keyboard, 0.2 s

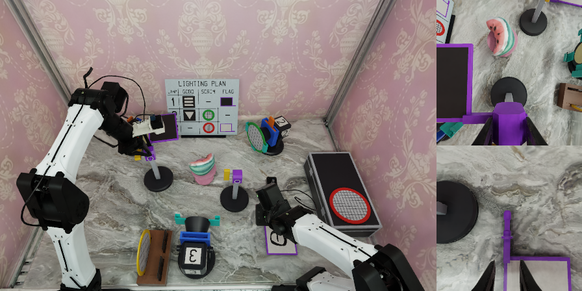R 173 822 386, 0 84 54, 100 0 0, 26. L -215 643 509, 49 87 9, 18 -1 -98, 34. Camera 879, 1 77 63, 100 -1 0

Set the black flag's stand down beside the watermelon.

R> x1 L> a1 f6 x34
